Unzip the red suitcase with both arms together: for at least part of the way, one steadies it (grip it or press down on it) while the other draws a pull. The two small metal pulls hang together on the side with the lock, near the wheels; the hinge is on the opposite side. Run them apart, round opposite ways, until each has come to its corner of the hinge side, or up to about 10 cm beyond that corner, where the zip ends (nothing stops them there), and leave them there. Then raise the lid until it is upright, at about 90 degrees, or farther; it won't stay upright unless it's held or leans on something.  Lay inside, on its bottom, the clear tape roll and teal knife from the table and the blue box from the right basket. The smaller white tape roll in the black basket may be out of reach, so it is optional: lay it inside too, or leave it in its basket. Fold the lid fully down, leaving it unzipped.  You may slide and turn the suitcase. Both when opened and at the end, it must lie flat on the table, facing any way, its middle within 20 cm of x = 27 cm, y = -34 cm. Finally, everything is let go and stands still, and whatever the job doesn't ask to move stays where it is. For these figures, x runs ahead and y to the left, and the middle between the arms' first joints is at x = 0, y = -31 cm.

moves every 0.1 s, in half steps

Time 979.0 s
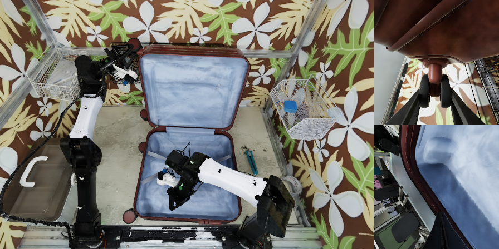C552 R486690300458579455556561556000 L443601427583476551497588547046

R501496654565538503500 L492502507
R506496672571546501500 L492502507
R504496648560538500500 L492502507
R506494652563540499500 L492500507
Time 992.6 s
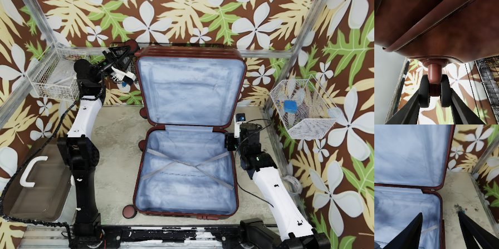C552 R552665371496556583600497507061 L440602427581473553497587550046

R528608400447464503500 L498506504
R518612404446462505500 L500506504
R511616414449464509500 L501506503
R508616424452466512500 L501506503
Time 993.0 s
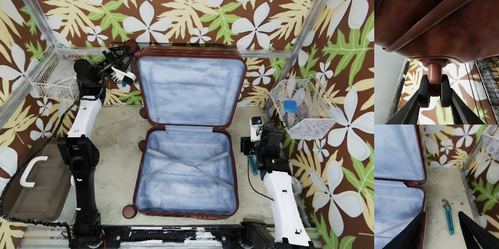C552 R570666366501560580599491505061 L440602427581473553497587550046

R504614433455470514500 L501506503
R496628445456472517500 L501506503
R487642454457474519500 L499504502
R483646461458476522500 L499504502
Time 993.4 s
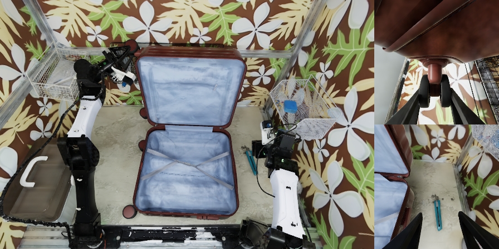C552 R583673365506565576599488503061 L440602427581473553497587549046

R475650468462478524500 L501504503
R467648473464478525500 L501504503
R458650473465478527500 L501504503
R449632468466478528500
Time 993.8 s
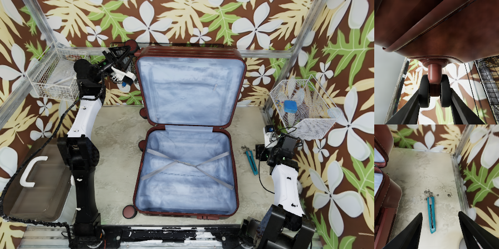C552 R590686367508569572599487501061 L440602427581473553497587549046

R443622466468478529500
R437612465471478528500
R436614462470478530500
R432614456467478531500
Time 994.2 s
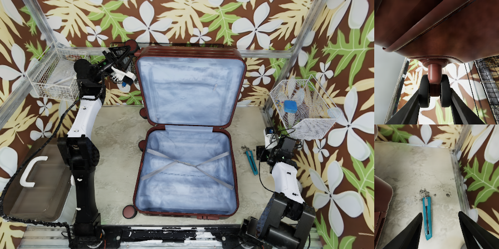C552 R593691369509570571599486501061 L440602427581473553497587549046

R431606455467478531500
R425600453469478532500
R423598452469478532500
R422598449469478532500
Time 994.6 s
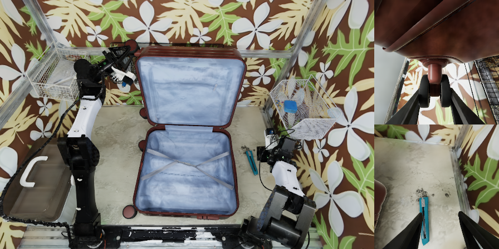C552 R596695370510571570599486501061 L440602427581473553497587549046

R421598446468478534500
R421598446468480534500
R418594445468480534500
R415588446468478534500
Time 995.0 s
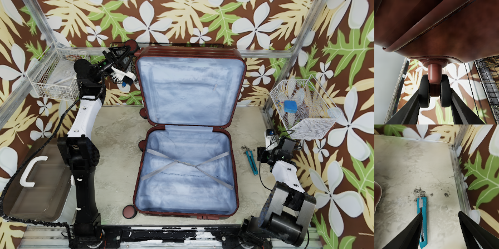C552 R597698371510571569599486500061 L440602427581473553497587549046

R413584445468478534500
R413582445468478534500
R413582445468478534500
R413580445470478534500
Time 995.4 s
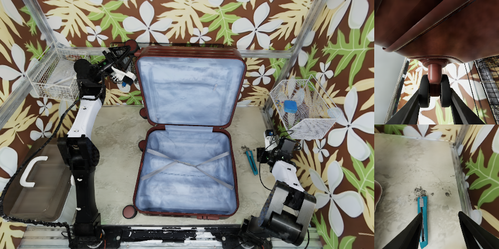C552 R596700370508573568599487502061 L440602427581473553497587549046

R420574446471482533500
R430558453475484528500
R446536465481488522500
R464522474485492517500
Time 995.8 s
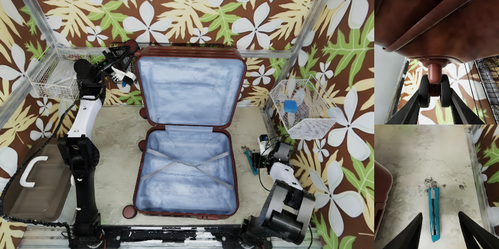C552 R589706366497578563600497508061 L440602427581473553497587549046

R477516478488496512500
R486512482490498506500
R494508490494500504500
R498504495
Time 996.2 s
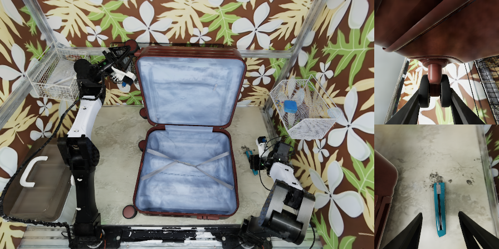C552 R586708364493580559600501510061 L440602427581473553497587549046

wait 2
R503498504
R503498504
R504498502
R504498502
R504498502
R504498502
R504498502
R506514516504498495500
R508528529509498495500
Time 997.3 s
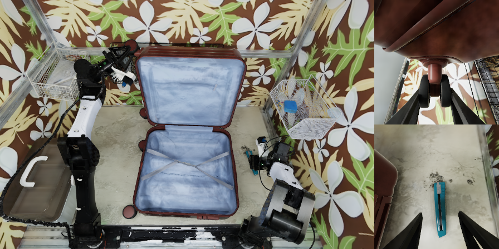C552 R586709365493580559599502510062 L440602427581473553497587549046

R507526526507498495500
R504530520506498496500
R503526517506498496500
R503524512
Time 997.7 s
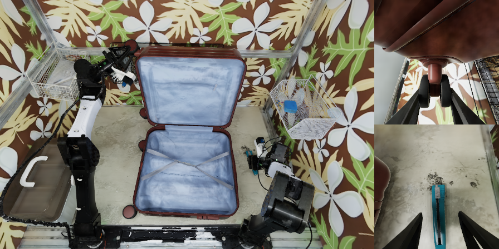C552 R587715367493580560599501511062 L440602427581473553497587549046

R501526507501500498500
R499520506
R500520504
R500522500498500499500
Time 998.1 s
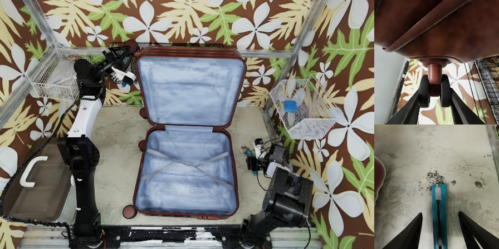C552 R586718368492580560599501512062 L440602427581473553497587549046

R501522498
R500520500
R500520500
R499516497498500499500
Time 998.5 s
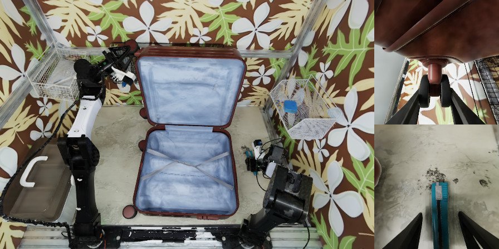C552 R586721368492580559599501512062 L440602427581473553497587549046

R501512498498502499494
R503506499498502499494
R503504499500502500489
R501504498500502500489
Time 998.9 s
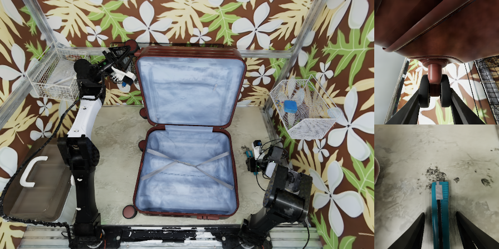C552 R586721368492580559599501512050 L440602427581473553497587549046

R501504498500502500489
R501504498498502499489
R501504498498502499489
R501504498498500499489
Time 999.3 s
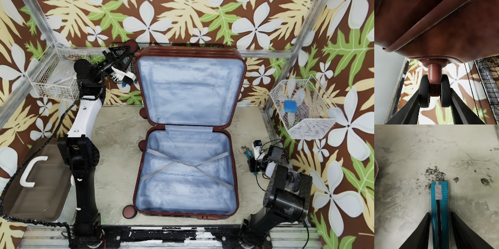C552 R586722368492580559599501511034 L440602427581473553497587549046

R500502500500500500489
R500502500500500500489
R500500500500500500489
R500500500500500500494
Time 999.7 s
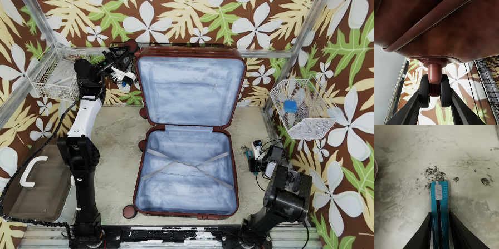C552 R586722368492580559599501511029 L440602427581473553497587549046

R500500500500500500494
R500500500500500500494
R500500500500500500504
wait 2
R483482476492494503500
R465464454486490506500
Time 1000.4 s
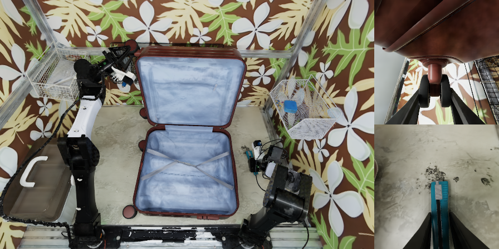C552 R586721367492581558599502512029 L440602427581473553497587549046

R454424434486478506500
R453388426493468505500
R456368421497460507500
R454362416497456510500
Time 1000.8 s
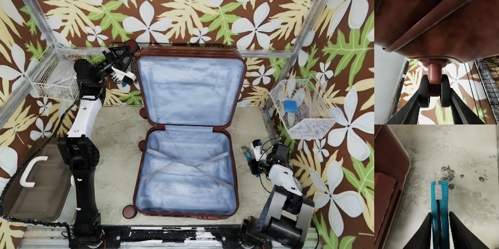C552 R581706358485582555597502524029 L440602427581473553497587549046

R457366415497460510500
R453368413497460512500
R445376440498464508500
R437382465501468507500
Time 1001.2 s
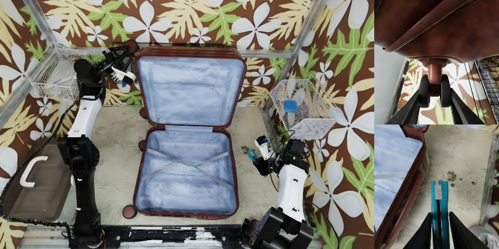C552 R578686350477582552593501538029 L440602427581473553497587549046

R420408495502472505500
R412430513504474506500
R412444526505478504500
R445458518503490504500
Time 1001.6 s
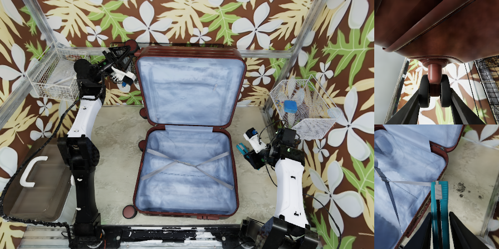C552 R564677353468581549585501552029 L440602427581473553497587549046

R450468525504492502500
R446476529504490502500
R427478540506484501500
R447474536509488500500
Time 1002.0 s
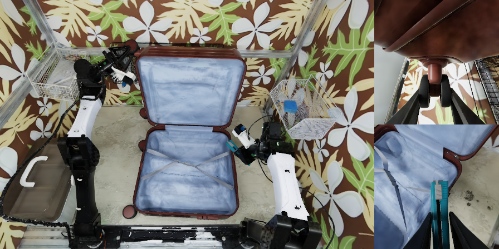C552 R555677356464582545581503559029 L440602427581473553497587549046

R448476539511490501500
R445476540511488501500
R425480546511484501500
R441478538511488501500
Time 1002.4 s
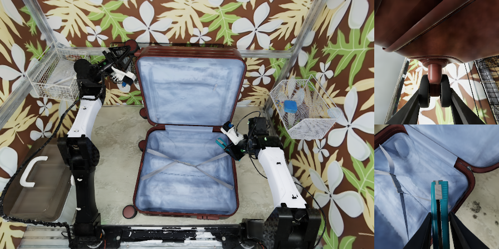C552 R543678361460582541574503567029 L440602427581473553497587549046

R443478539511488501500
R442478543511488501500
R425480546508482502500
R442478537508486502500
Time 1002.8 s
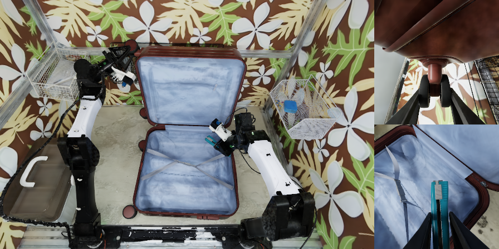C552 R532680366456582537568503573029 L440602427581473553497587549046

R442478537510486503500
R439478539510486503500
R422480547510482503500
R440480537510486503500
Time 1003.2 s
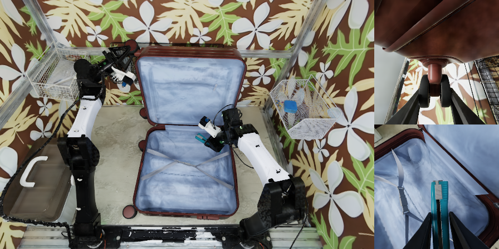C552 R522681371453582533561503579029 L440602427581473553497587549046

R444488537510486503500
R443492539511486505500
R439494544511486505500
R437510543511486505500
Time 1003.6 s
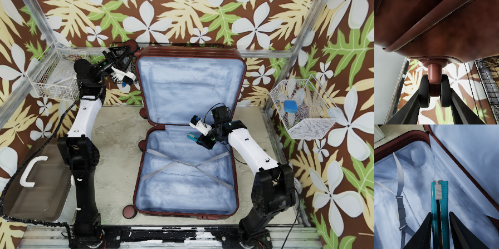C552 R513685375451582530555502583029 L440602427581473553497587549046

R442520541513486506500
R457508535514490507500
R467522531514492507500
R477536524514494507500
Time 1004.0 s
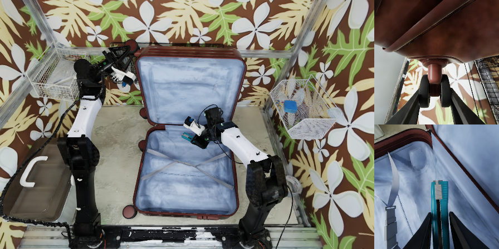C552 R507691380449580531552500586029 L440602427581473553497587549046

R482542518511494505500
R487560509505496503500
R489558508505496503500
R493556505505496503500
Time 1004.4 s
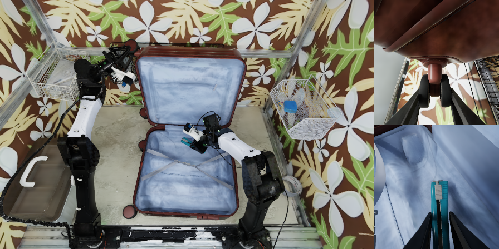C552 R507703379449580530551501586029 L440602427581473553497587549046

R492534507505496503500
R494526508505496503500
R495518506505496503500
R495524502
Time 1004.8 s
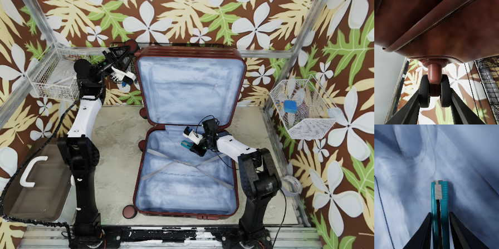C552 R506709379449580530551501586029 L440602427581473553497587549046

R496528498
R496520498501498503500
R495512502
R496508505
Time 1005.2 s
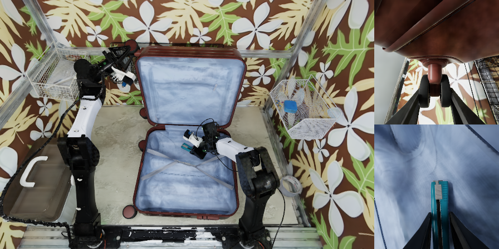C552 R507714379449581529551501586029 L440602427581473553497587549046

R496510503502496501500
R497514501
R498514499
R496510498
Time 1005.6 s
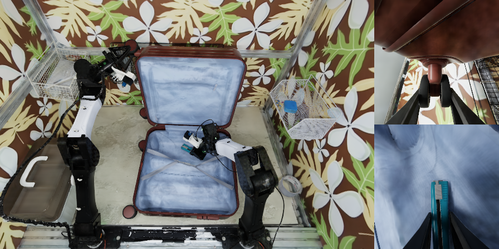C552 R507716379449581529551501586029 L440602427581473553497587549046

R498504499
hold
hold
hold
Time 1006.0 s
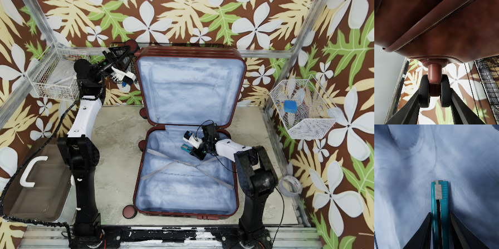C552 R507716379449581529551501586029 L440602427581473553497587549046

R498500499499498502522
R498500499499498502522
R498500499499498502514
hold
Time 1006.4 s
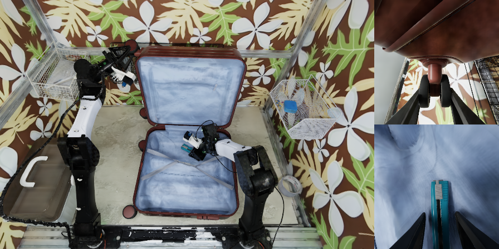C552 R507717379449581529550501586050 L440602427581473553497587549046

hold
hold
R505464489496500500500
R514428480490500497500
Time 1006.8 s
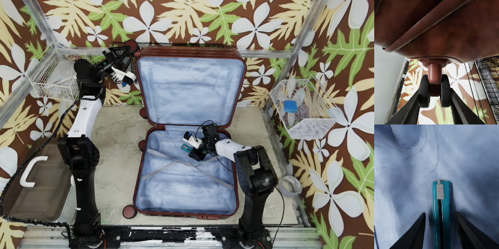C552 R506716378448581527550503587050 L440602427581473553497587549046

R518388476488500497500
R518352477492500498500
R520338485498506499500
R530348484500512500500
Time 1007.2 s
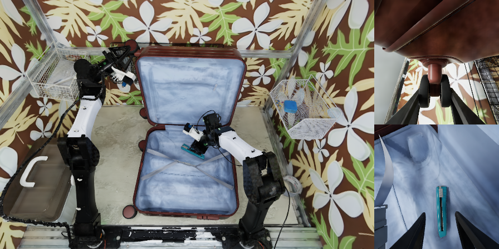C552 R507700377448582526549504587050 L440602427581473553497587549046

R554392471496522498500
R576426461493530497500
R581452461494534495500
R587474458492536494500
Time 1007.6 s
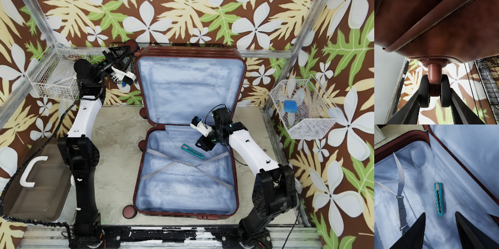C552 R516685373451581532558504581050 L440602427581473553497587549046

R590486452492536494500
R595490450492538494500
R576486463495532493500
R571484463496530494494
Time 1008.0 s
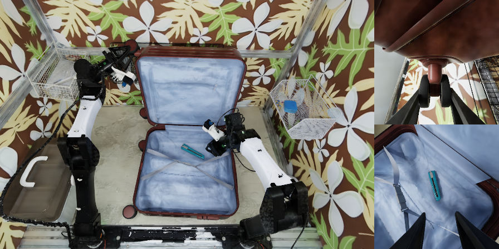C552 R528684367457583536570506571049 L440602427581473553497587549046

R575488461494530495494
R590492448492534494500
R575488459495530493500
R572488457496530494500
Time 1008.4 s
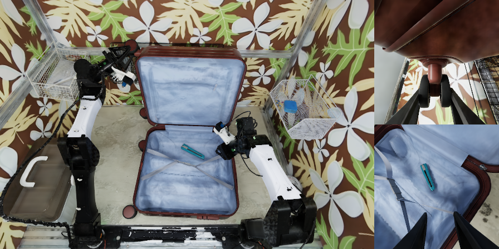C552 R539683362463584539579507561045 L440602427581473553497587549046

R575490456495530493500
R587492449492534494500
R571490459494528495500
R568494460496528494495
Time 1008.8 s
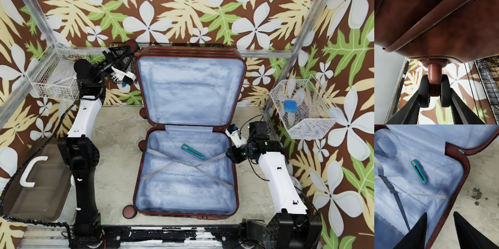C552 R550681357469585542587507550044 L440602427581473553497587549046

R572502457496530494495
R584504454495534493500
R592510456497538492500
R591518459497536492500
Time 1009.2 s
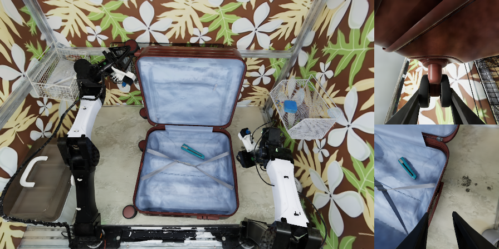C552 R562683352477586546594507534041 L440602427581473553497587549046

R586526460497536492500
R585530466498534490500
R583532471499532488500
R584536474499532488500
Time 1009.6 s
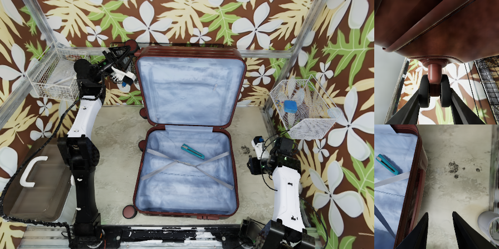C552 R575689346486588546598507516041 L440602427581473553497587549046

R564522482501524489500
R567520486501524489500
R573520487501526489500
R587530480498532490500
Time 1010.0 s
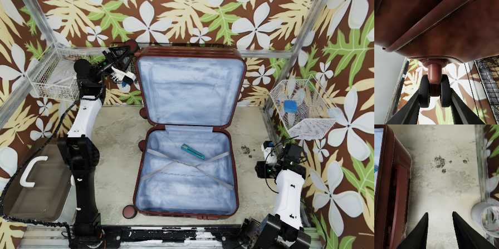C552 R585694343494588546600506502041 L440602427581473553497587549046

R569526482495526491500
R570524485495524491500
R577520488495526491500
R585524485493530492500
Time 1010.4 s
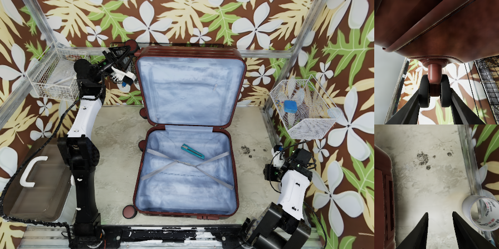C552 R594698342500589545599505490041 L440602427581473553497587549046

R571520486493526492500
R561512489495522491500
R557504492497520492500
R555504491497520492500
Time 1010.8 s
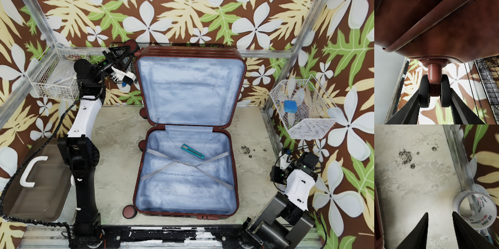C552 R603703340504591541598505480041 L440602427581473553497587549046

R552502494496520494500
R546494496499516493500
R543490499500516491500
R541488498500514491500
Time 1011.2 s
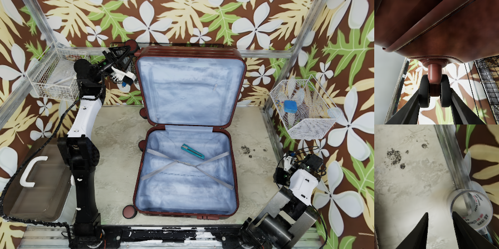C552 R607705338506592539596505474041 L440602427581473553497587549046

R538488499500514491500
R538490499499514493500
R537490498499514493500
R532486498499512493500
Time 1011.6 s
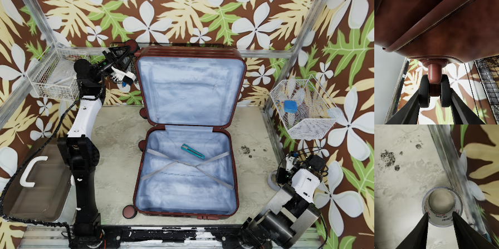C552 R610707338507592538595505470041 L440602427581473553497587549046

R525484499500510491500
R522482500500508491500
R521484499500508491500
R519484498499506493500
